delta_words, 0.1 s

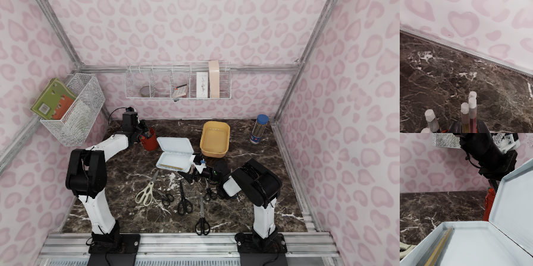R -80 728 416, -93 -1 37, 37 -9 92, 86. L -330 730 671, -3 56 83, 94 -28 22, 11. Camera 885, -1 77 64, 100 1 0

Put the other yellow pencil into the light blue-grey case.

R tipaway 0 close 14 L left 1 down 5 away 8 tipaway 0 open 1
